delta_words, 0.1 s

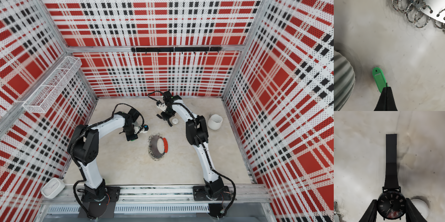R -10 815 610, -23 95 19, 69 2 72, 40. L -231 829 444, 3 100 2, 37 1 -93, 1. Camera 875, -1 77 64, 100 1 0

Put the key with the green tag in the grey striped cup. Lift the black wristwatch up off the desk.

R up 49 near 8 tipnear 3 cw 10 tipleft 4 close 7 L left 2 up 16 near 5 tipnear 1 ccw 2 close 1
